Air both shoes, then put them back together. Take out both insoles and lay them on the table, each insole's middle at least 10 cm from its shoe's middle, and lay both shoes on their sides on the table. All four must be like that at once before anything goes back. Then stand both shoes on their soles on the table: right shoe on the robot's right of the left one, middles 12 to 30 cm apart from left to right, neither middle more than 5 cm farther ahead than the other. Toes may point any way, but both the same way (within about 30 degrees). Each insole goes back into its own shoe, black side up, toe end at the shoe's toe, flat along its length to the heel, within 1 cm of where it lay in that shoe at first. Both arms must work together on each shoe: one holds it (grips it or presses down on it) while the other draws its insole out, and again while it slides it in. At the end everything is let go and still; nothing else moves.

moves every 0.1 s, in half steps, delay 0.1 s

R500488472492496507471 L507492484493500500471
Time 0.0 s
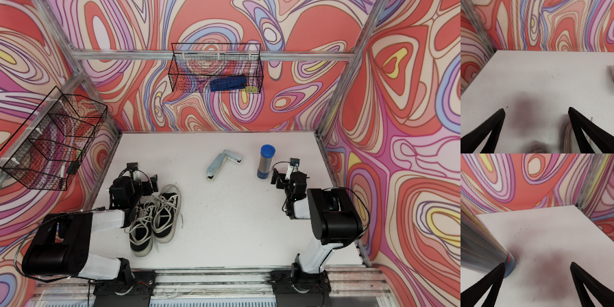C551 R564697388505535593599507492093 L408694379498541591600497503093

R499476445485492513471 L513482470486500499471
R498464425480490518485 L516472461481500499484
R495464420476490523471 L519468457479500500470
R490488411467486526471 L518478455474498499470
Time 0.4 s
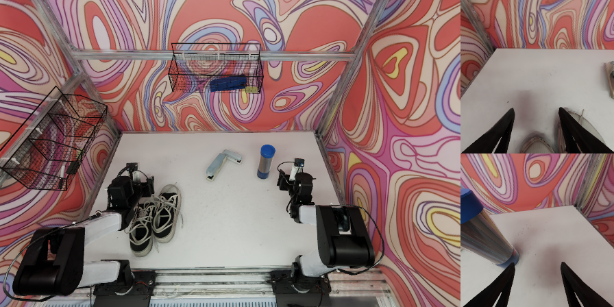C551 R565687381500537593599512495051 L410689374499545589600498502050

R487508406458486527486 L516488452470498501485
R478512402454484529473 L517492446468496500473
R469508402453482531473 L517492442466496501473
R469500418460484527486 L514494448469496499486
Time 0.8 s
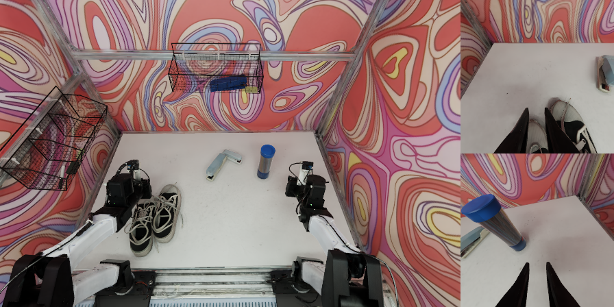C551 R564684367491550586598522498009 L414686368500556583600498501007

R454494425460484530500 L513496442468494500500
R438496425457482534500 L515498434465494499500
R447498440466486529500 L511498447473494502500
R436498449468486528500 L509498447475494501500
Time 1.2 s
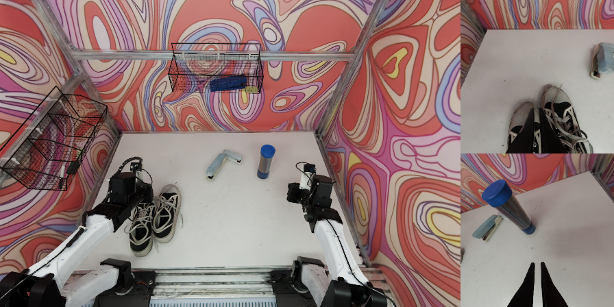C551 R559682358479561577594533500008 L418685360501567574600498500007

R418502455466486529500 L509502444473494502500
R426494464471488526500 L511498450477494500500
R425492474474490527500 L511492450478494501500
R421498479471492526500 L508494449478494501500
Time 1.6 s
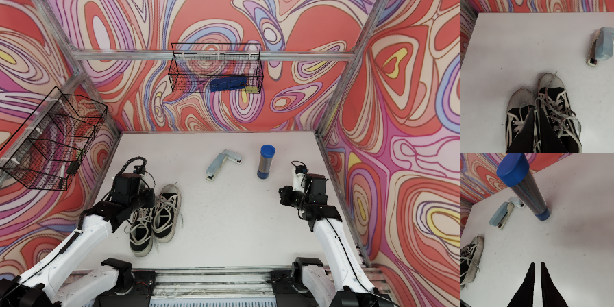C551 R549683353467568566590544501008 L421686353501575566600498500007

R416500482471492526500 L508496449478494501500
R413494485472492528500 L510494448478494501500
R414490487472494528500 L510494446476494502500
R418488490476494526500 L510494448478494501500
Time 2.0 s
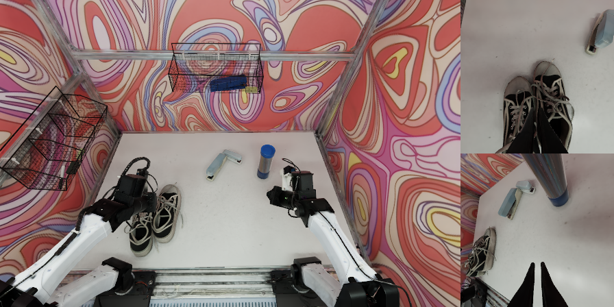C551 R535684350455572553585553500008 L425686346502583556600499499007

R415488489474494527500 L507496448476492502500
R412488488474496527500 L507500443474492503500
R416488491476494526500 L507498448476492502500
R413484493477494527500 L508498445474492503500
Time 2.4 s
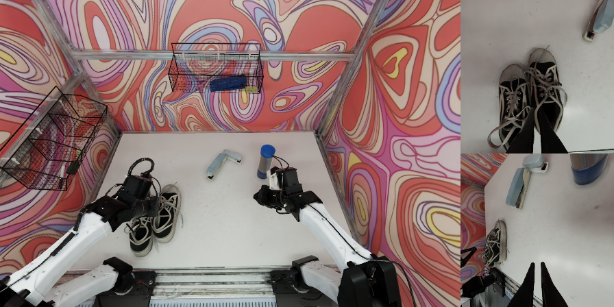C551 R522686348445574539579561496008 L428686339502588547600498499007

R413482497478494529500 L506500446474492503500
R414478499479494528500 L507500448477494504500
R437476502487496521500 L500498461481494504500
R445476501490498519500 L500498463483494503500
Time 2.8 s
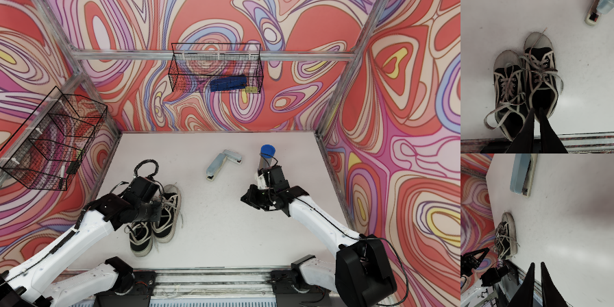C551 R510687346437572528573568490008 L431686333501593538600499500007

R450476501492498518500 L501496469485494502500
R450480501491496517500 L504496470487496501500
R455480503491496517500 L503494473488496500500
R461478504495496515500 L502494476488496500500
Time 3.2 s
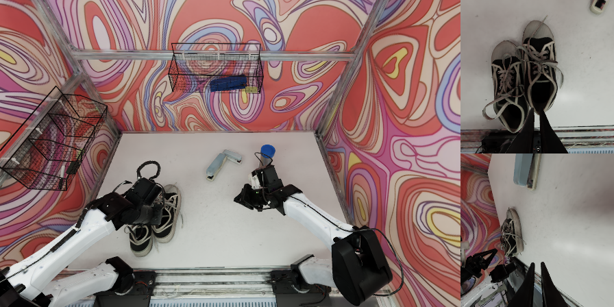C551 R505687345433570524569571487008 L431687330500594533600500501007

R465478504496496514500 L501494478489496502500
R465478504495496512500 L501494478491498501500
R467480503495496512500 L501494478491498501500
R467480503497496511500 L502494480491498501500
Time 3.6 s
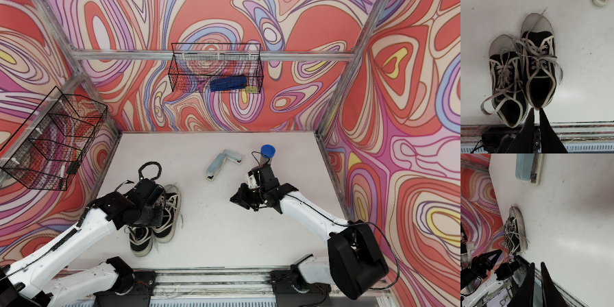C551 R501686345430568521567573485008 L432687328500595530600500501007

R473482502499496510500 L502492483493498500500
R479480503500496507500 L499494487493496500500
R482480506500496507500 L497494488496496500500
R484480505501498506500 L497494490
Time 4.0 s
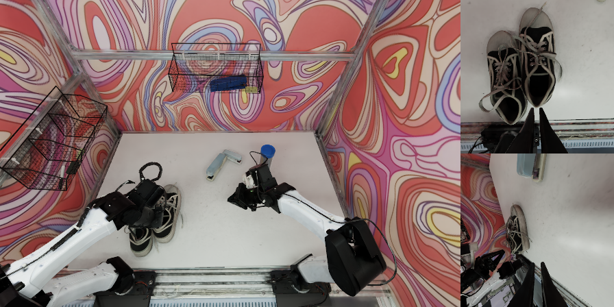C551 R499686345428567520565574484008 L433687326500596528600500502007

R487484501501498506500 L497494490
R488486500 L498494492
R489486502 L498494492
R493488504 L500494496
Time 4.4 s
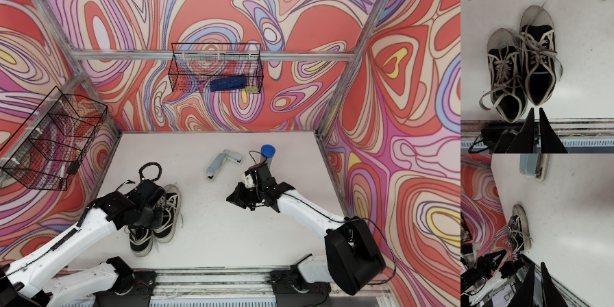C551 R498685345427566519564575485008 L432686326499596527600500503007

R497490502 L498498497
hold
hold
hold
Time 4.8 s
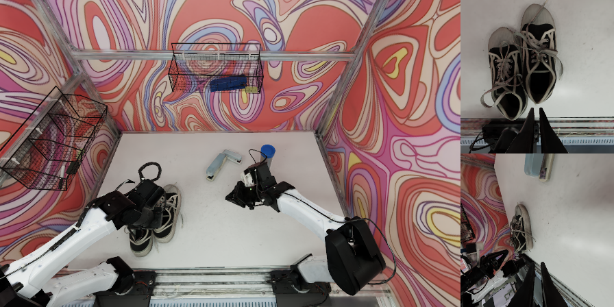C551 R497684346426565519563576485008 L432686325499596527600500503007

hold
L504520514486500499500
L507540528471498498500
L510556538460498498500
L516562544459502496500
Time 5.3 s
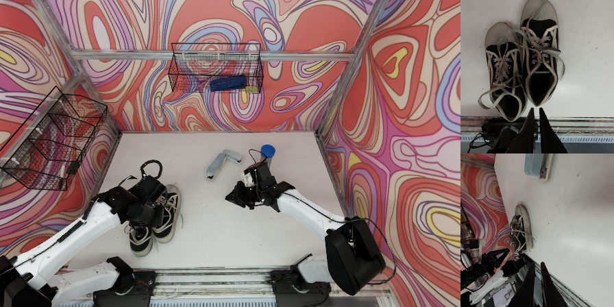C551 R497684346426565519563576485008 L432691328497599513600503507007

L517558529470506492500
L514552520483506491500
L507554505492506493500
L501562495495506496500
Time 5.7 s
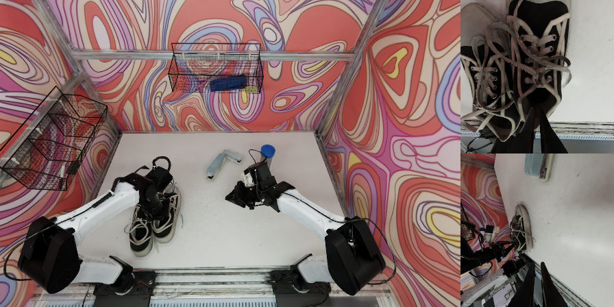C551 R497684346426565519563576485008 L434699333499600501600501506007

L497560490496504498512
L496552493497504499512
L498542501499502498520
L496542498499502498514
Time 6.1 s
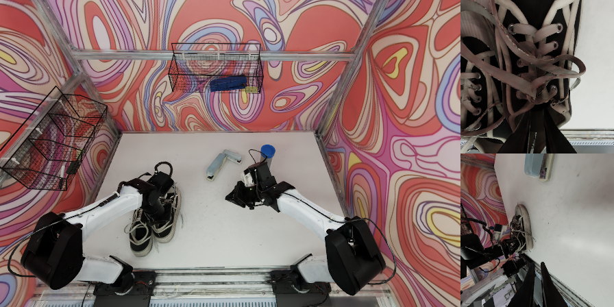C551 R497684346426565519563576485008 L434706332500600501600500505024

L496534493497502499529
L496528493496502500522
L490522494496502505512
L484522493495502507500
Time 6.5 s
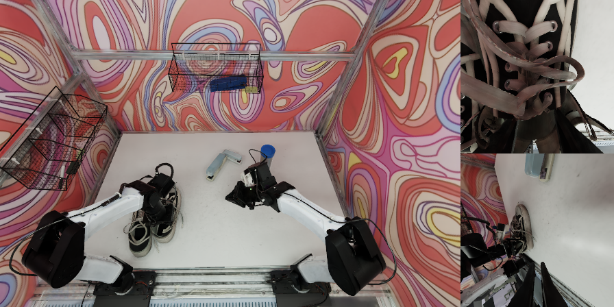C551 R497684346426565519563576486008 L436707332503600501600497505051

L484522493495502507500
L484522493495502507500
L485534490495502507500
L484544488495502507500
L483548487495502507500
L485554486495502507492
L485560486495502507492
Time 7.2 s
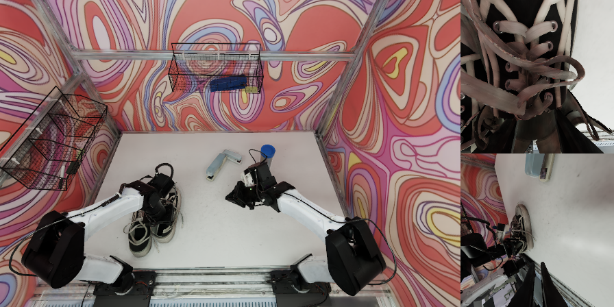C551 R497684346426565519563576486008 L436708331503600501600497505048

L487560485495502507495
L485550486495502507500
L485556486495504507500
L485556486495504507500
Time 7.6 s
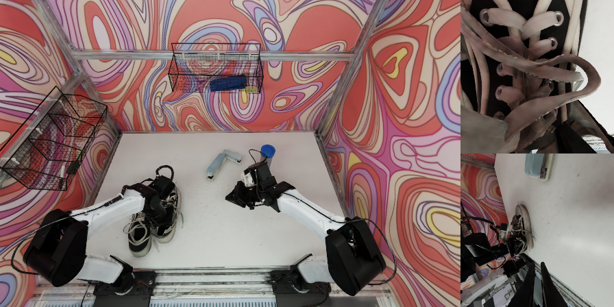C551 R497684346426565519563576486008 L436710331504600501600496506042

L485554486495504507500
L485554486493504508500
L483552487493504508500
L483550487493504508500
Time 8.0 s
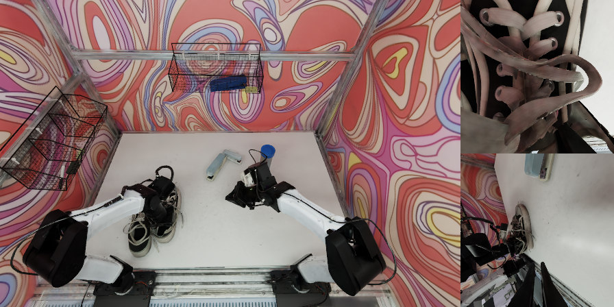C551 R497684346426565519563576485008 L436711331504600502600496506042

L484548488495504507460
L485550486495504507460
L480542481493506511479
L482522480493504508500
